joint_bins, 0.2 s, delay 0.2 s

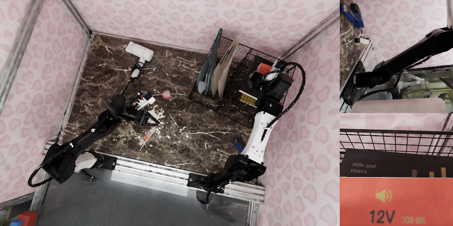R joints -15 115 111 -33 -4 -3, 557 -441 248, 77 -13 -62, -17 -99 -1, 96. L joints -26 84 46 24 72 -68, 244 9 243, -15 -99 -8, -15 -5 99, 78. Camera 159 -73 1068, 17 4 -98, 20 -98 0

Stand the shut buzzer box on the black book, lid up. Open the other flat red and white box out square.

126 116 128 110 116 128 254 128 128 128 128 128 128 177
